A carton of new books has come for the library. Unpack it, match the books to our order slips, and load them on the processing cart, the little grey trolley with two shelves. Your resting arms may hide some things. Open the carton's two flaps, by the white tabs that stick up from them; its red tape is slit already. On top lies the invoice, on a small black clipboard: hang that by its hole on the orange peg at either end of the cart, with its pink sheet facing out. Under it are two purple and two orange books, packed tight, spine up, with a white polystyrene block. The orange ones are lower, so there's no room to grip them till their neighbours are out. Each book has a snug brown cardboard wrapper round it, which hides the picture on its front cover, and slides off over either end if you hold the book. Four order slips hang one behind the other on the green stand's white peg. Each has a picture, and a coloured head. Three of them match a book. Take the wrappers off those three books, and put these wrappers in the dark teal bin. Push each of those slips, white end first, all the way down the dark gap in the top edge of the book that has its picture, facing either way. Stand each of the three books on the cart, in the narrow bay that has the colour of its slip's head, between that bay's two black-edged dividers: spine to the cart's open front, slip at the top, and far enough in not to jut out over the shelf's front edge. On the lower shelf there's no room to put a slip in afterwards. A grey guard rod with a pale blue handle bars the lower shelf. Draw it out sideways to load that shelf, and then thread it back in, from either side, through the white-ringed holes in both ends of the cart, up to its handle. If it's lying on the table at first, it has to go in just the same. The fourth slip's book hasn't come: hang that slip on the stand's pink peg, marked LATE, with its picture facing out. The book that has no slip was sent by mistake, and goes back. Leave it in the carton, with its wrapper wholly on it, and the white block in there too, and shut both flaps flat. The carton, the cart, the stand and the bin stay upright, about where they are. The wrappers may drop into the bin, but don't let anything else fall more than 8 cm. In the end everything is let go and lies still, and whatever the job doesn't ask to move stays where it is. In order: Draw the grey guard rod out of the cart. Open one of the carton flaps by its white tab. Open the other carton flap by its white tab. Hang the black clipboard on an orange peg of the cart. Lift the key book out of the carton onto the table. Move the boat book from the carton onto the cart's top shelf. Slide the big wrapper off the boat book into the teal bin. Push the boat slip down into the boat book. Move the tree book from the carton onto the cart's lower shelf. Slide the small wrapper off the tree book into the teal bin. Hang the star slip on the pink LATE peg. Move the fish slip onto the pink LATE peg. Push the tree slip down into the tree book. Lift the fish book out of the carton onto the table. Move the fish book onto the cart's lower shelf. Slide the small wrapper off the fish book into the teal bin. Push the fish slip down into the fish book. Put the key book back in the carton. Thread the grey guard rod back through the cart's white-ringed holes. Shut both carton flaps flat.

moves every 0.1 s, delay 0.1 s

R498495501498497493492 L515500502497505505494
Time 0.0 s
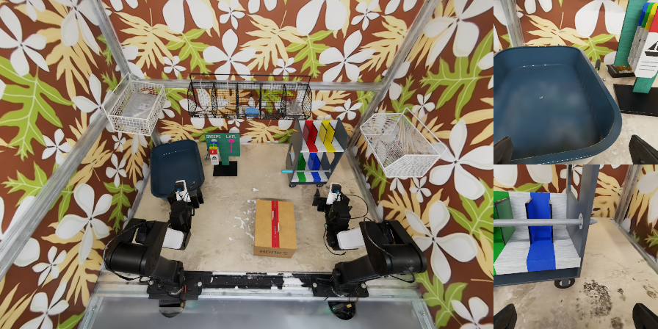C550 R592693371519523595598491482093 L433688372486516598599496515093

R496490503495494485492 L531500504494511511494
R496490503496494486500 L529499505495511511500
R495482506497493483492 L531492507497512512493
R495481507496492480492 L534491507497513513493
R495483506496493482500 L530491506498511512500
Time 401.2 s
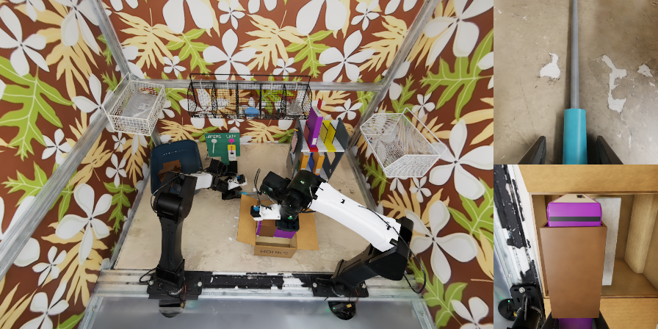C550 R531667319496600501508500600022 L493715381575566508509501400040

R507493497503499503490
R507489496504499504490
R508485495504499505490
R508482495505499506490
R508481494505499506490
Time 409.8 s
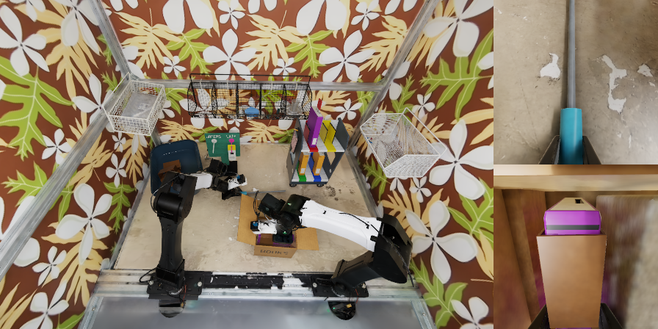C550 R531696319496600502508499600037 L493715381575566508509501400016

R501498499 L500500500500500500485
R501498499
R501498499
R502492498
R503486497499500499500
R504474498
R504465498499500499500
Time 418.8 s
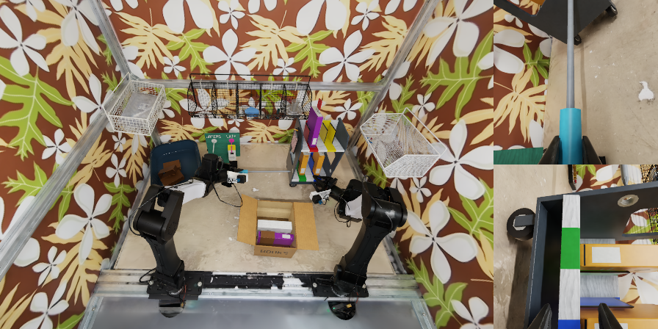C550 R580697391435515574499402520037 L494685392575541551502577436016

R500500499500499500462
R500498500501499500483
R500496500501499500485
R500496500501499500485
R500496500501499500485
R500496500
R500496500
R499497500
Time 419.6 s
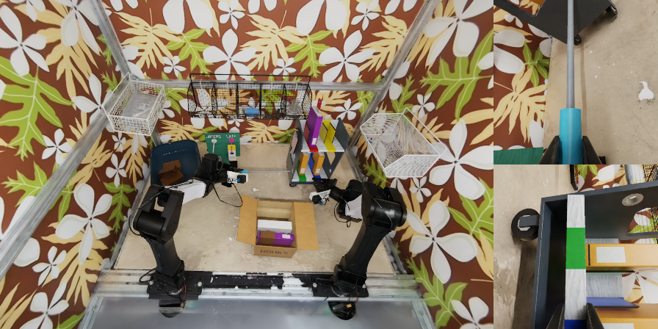C550 R580698391434516574500402521016 L494685392575541551502577436016

R499497500
R499497500
R499497500
R499497500
R499497500
R499497500
R499497500
R499497500
R500497500
R500497500
R499497500 L502500500
R499497500 L504499501
R500497500 L506499502
R499497500 L508500502
R499497500 L506502501
R500497500 L503503500
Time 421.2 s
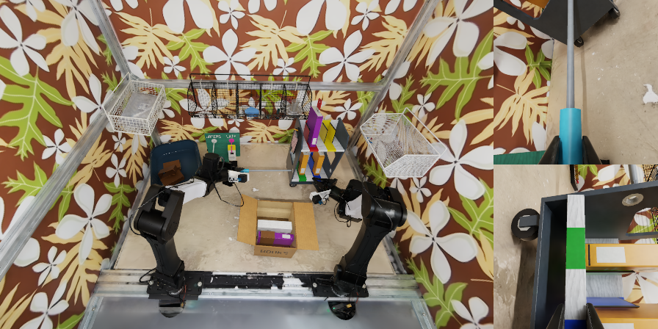C550 R580698391434516574500402521016 L496684392576541551501577437017

R500497500 L501503500
R499497500 L501502500
R499498500 L501502500
R500498500 L501502500
R500498500 L501502500
R499498500 L501502500
R500498500
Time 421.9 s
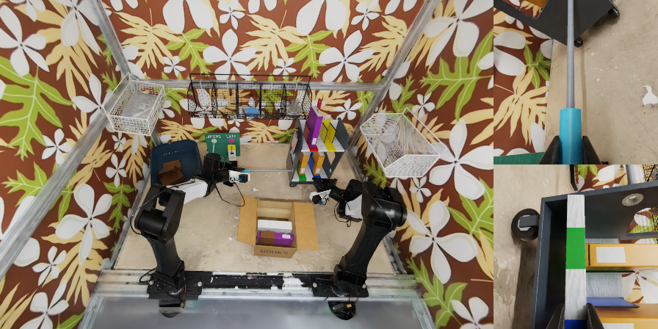C550 R580698391434516574500402521016 L496684393575541552502577436016

R500498500
R500498500
R500498500
R500498500
R500498500 L502500501
R500498500 L504499502
R500498500 L505499502
R500498500 L506499503501501500490
R500498500 L505500503
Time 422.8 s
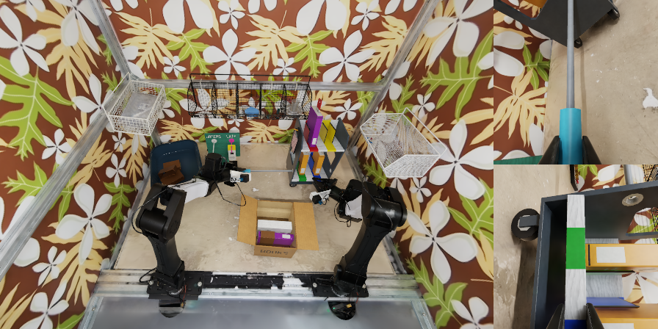C550 R580698391434516574500402522016 L498685393575541551502577436016

R500498500 L506500503
R499498500 L504499502
L502499501
hold
hold
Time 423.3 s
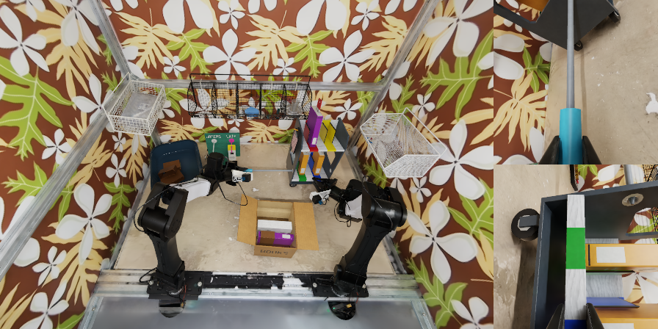C550 R580698391434516574500402522016 L500685393576541551501577436017

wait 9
L512500502
L525500503
L537500503
L541500503
L539500502499498499490
L538500502
L538500502
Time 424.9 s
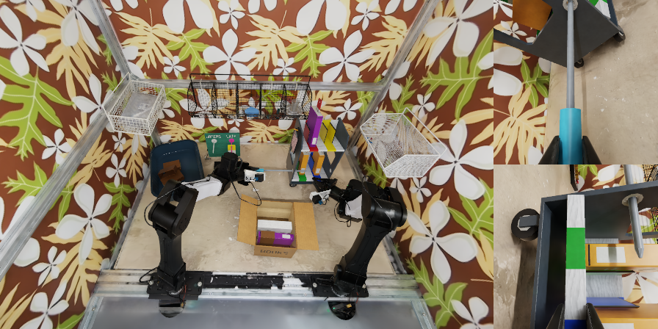C550 R580698391434516574500402522016 L514685394576541550501577436017

L539500502
L536499503
L531500502
L525500502
L514501502
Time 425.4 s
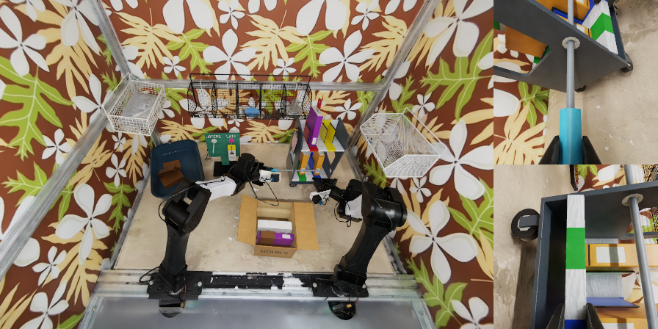C550 R580698391434516574500402522016 L529685394577540550501577437017

L511501502
L510500502499499500490
L512500502
L512500501
L510500501
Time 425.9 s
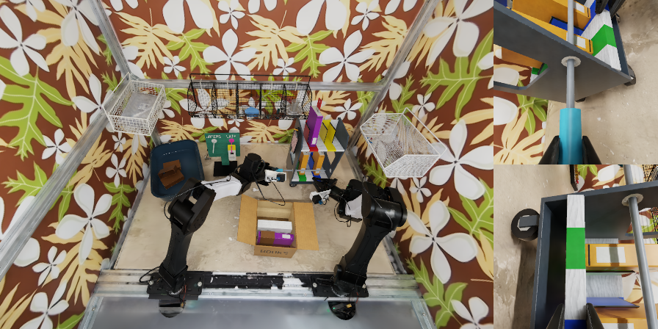C550 R580698391434516574500402522016 L536685394577540550501577436017

L509500501
L509500501
L509500501
L506500501
L503500501
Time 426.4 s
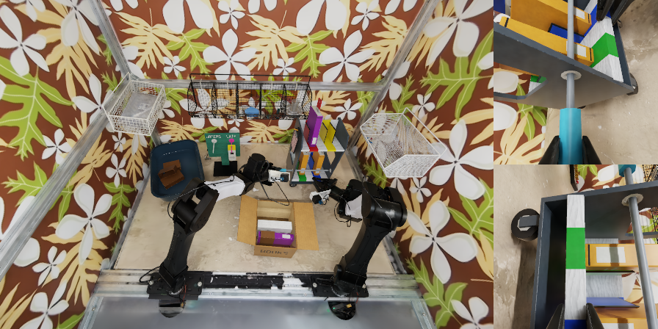C550 R580698391434516574500402522016 L539685394577540550502577436017

hold
hold
hold
hold
hold
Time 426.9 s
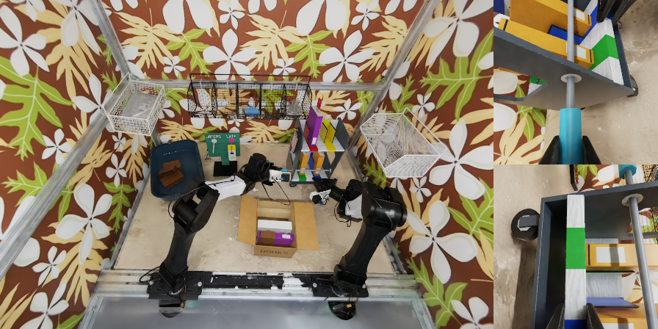C550 R580698391434516574500402522016 L540684394576540550502577436016

hold
hold
L501500500
L503500500
L503500500
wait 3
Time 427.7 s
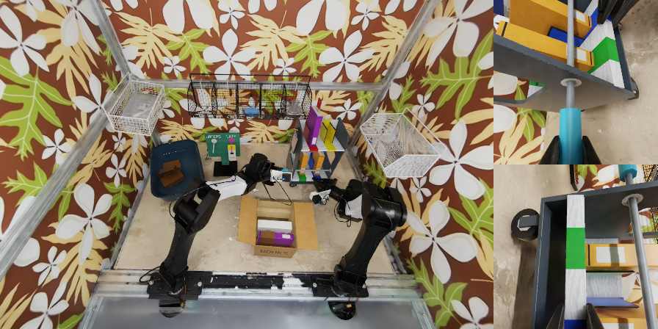C550 R580698391434516574500402522016 L541684394576540550502577436016

hold
L502500501
L504500501
L506500502501501500490
L506501502
L506501502
L507501502
L509501501500500501490
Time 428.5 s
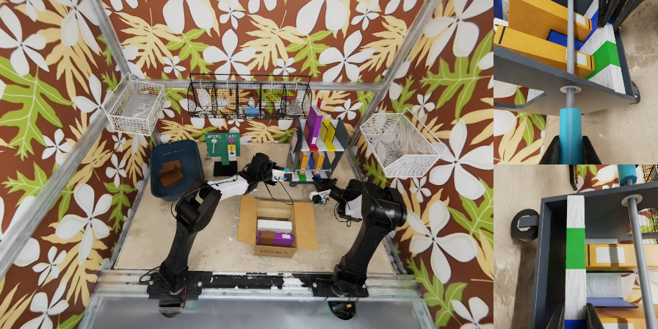C550 R580698391434516574500402522016 L543684395577540550501577436016

L511501500
L510502500500499500490
L509501499
L507500499
L508500498500499500490
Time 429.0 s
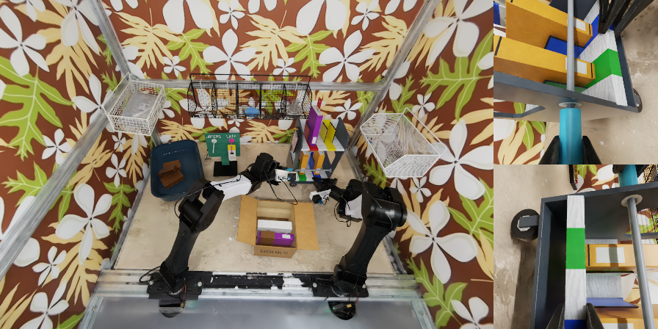C550 R580698391435516574500402522016 L546684395576541550501577436017

L506500498
L504500499
L503500499
L504500499
L503500499
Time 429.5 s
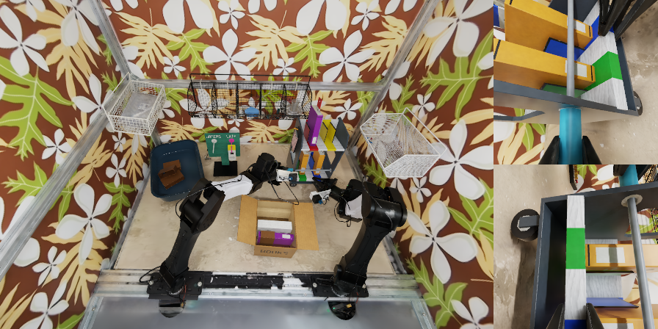C550 R580698391435516574500402522016 L547684395576541551501577436017

L503500499
L503500499
L503500499
L503500499
L503500499
L503500499
L502500499
L502500499
hold
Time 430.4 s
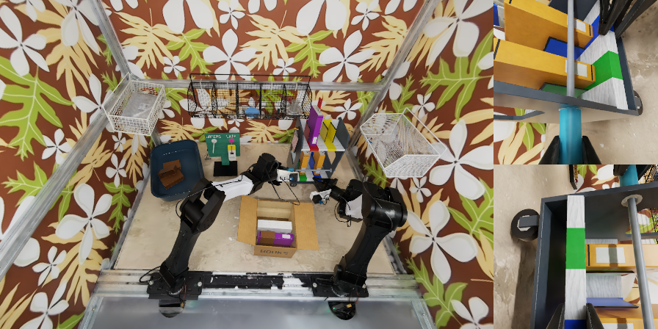C550 R580698391435516574500402521016 L547684394575541551501577436016

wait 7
L500500499
hold
L499500499499500499523
L500500499499500499523
L500500499500501500519
L496501500
R503500500 L493502502
R504500500 L494502501
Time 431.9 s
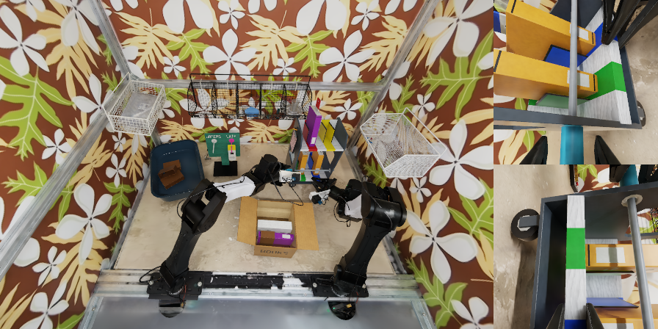C550 R579698391434516573500402521016 L549684394575540553504577436037

R504500500 L495502500
R504500500 L495502500
R504500500500501500525 L490499494
R503500500500501500525 L485495488
R503501501500502500520 L476490480
